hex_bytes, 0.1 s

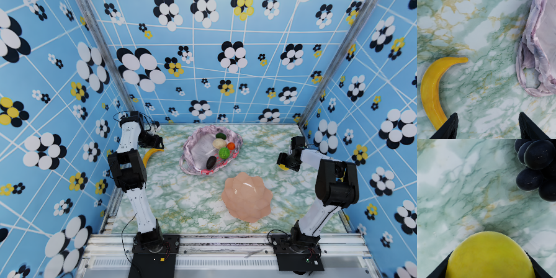R 434 853 514, 4 94 35, 92 10 -38, 68. L -288 753 569, 28 94 20, 94 -22 -26, 67. Camera 888, 0 77 64, 100 1 0

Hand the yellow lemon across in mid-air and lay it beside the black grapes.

8048018038037FD812B497F07708088527B27D749D
